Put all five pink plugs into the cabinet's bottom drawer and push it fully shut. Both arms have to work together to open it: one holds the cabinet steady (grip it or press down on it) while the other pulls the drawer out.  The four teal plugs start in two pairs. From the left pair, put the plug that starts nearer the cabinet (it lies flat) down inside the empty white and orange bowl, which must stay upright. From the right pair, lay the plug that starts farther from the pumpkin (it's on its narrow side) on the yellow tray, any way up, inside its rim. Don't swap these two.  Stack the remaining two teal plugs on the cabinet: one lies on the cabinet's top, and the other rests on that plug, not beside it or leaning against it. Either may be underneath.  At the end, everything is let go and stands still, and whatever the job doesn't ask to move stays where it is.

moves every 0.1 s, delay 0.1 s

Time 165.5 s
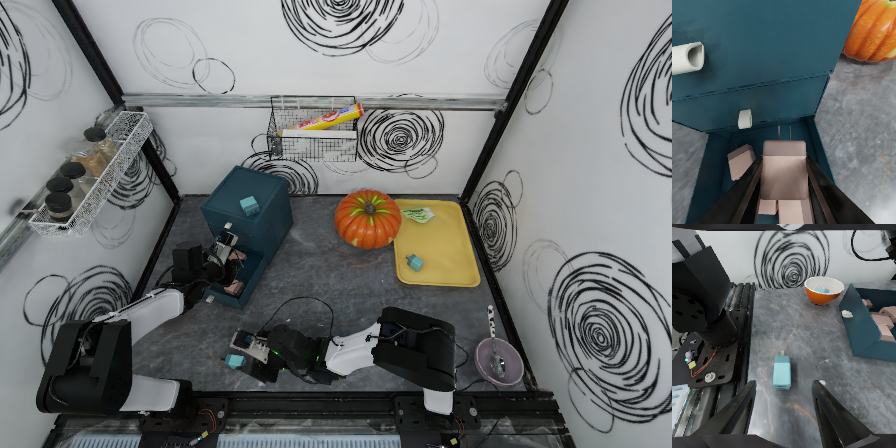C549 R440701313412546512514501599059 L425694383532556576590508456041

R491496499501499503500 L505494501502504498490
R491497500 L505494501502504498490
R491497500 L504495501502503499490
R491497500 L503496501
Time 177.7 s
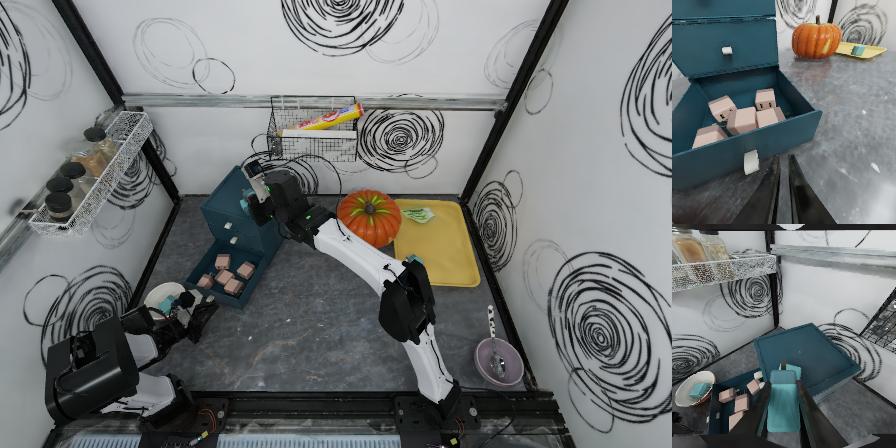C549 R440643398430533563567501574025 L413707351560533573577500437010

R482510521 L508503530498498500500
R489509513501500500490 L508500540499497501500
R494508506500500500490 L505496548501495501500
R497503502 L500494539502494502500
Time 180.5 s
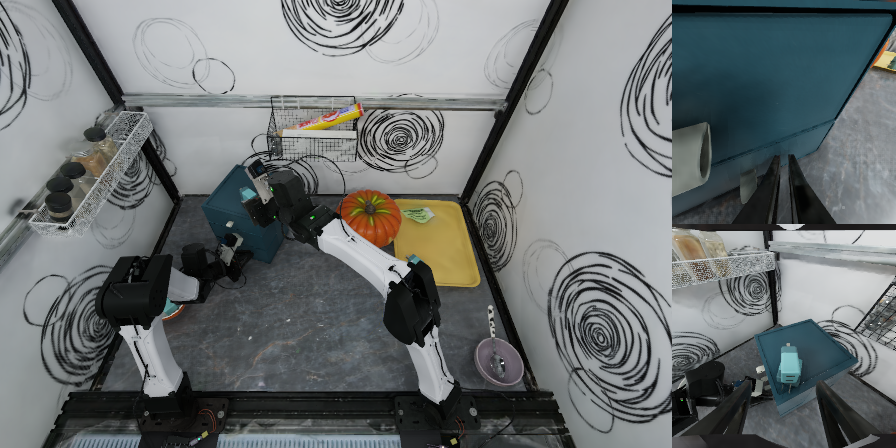C549 R444643396431535563568501574068 L430709396561535571576497435010

R503478494503499503500 L485478468501497501500
R504478494503499503500 L487475480503498501500
R504478494503499503500 L490482479503499501524
R503478494503499503500 L491495477500500501524
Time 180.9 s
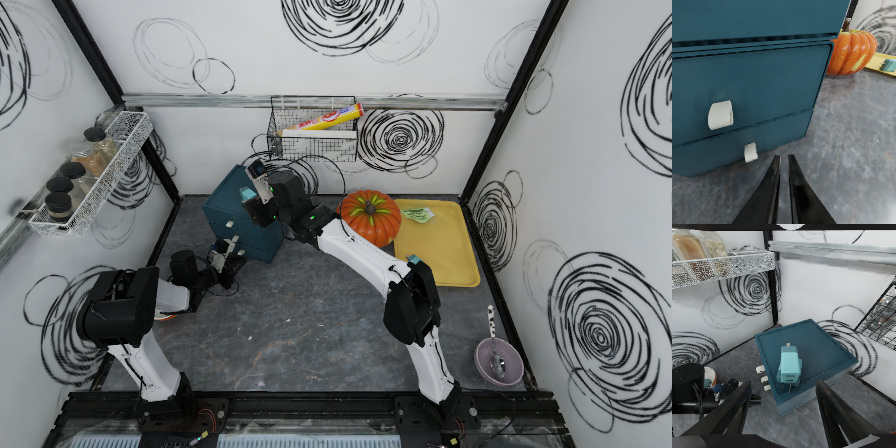C549 R444643396431535563568501574068 L426703388559535573578498437015

R503478494503499503500 L490501472498500501513
R503478494503499503500 L491496477
R503478494503499503500 L493494482
R503478494503499503500 L495498485501500500526
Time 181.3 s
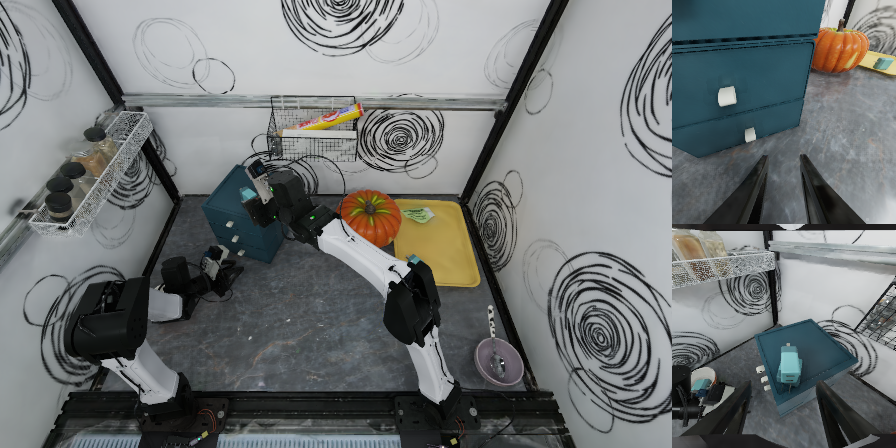C549 R444643396431535563568501574068 L424703381559536572578497437033

R503478494503499503500 L496503487501500500526
R503480495503499503500 L496504488501500500514
R502485496503499503500 L496501492
R500492498 L497498499503500501500
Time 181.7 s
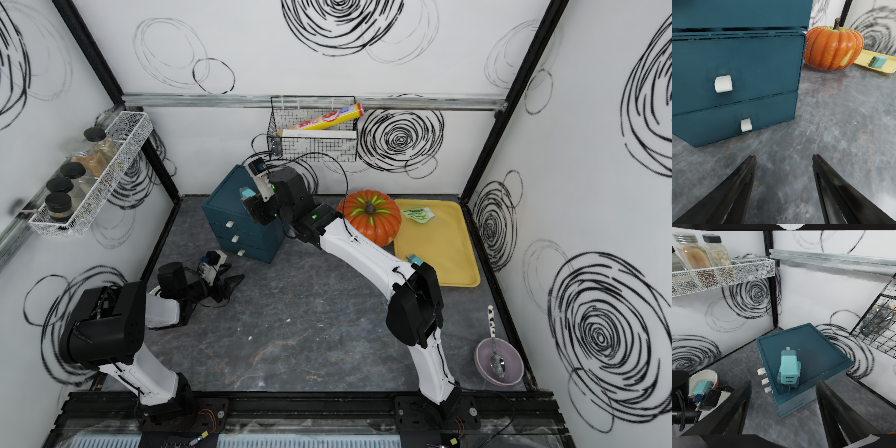C549 R445638395430532564568501574068 L423704378560536571578495437059

L499498504503500501500
R498503501 L500498505
R498504501 L500499505
R498503501 L499498505
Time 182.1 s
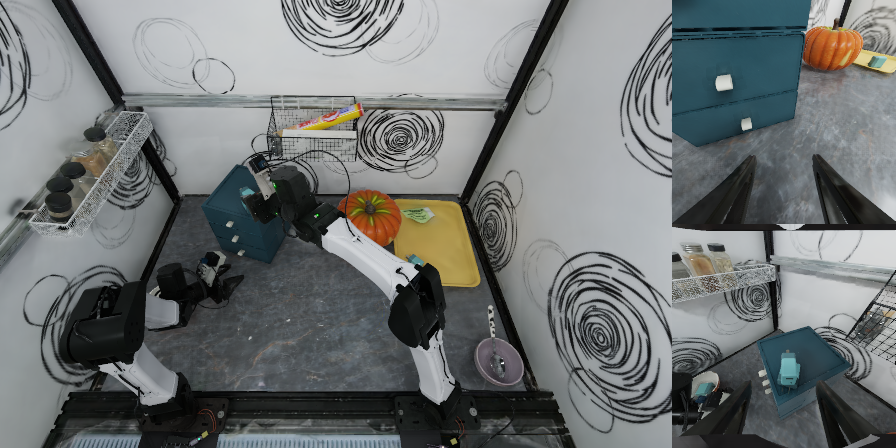C549 R446636395430531564568501574068 L423704377560536572578496437059

R498503501 L498498505
R498503501 L498498505
R498503501 L499498504
R498503501 L499498504
R498504501 L499498504
R498505501 L499498504
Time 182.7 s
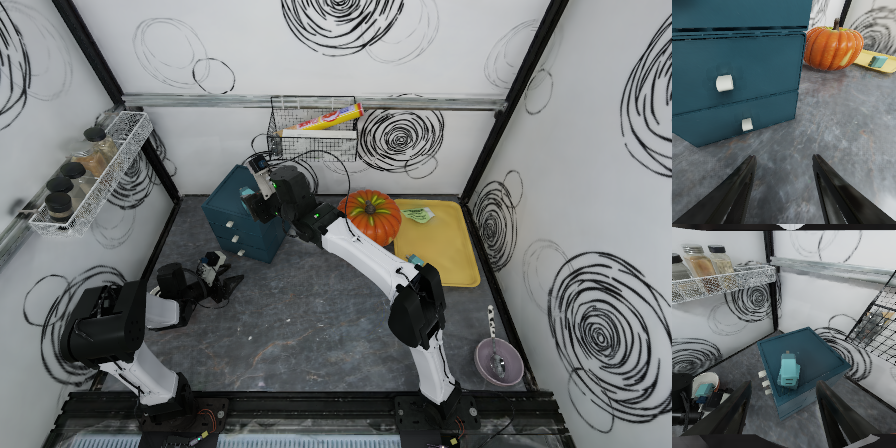C549 R446636395430530564567501574068 L423704378560536572578496437059

R498505500 L499498504
R499504500 L499498504
R499505500 L499498504
R499505500 L499498503
